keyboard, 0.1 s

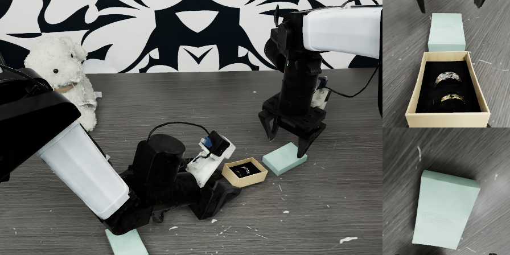R 174 507 522, -2 100 -4, 69 -1 -72, 68. L 49 543 452, 77 43 47, 52 0 -85, 46. Camera 570, -3 66 75, 100 4 0

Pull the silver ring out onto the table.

R> a5 r1 s5 q8 j2 L> x2
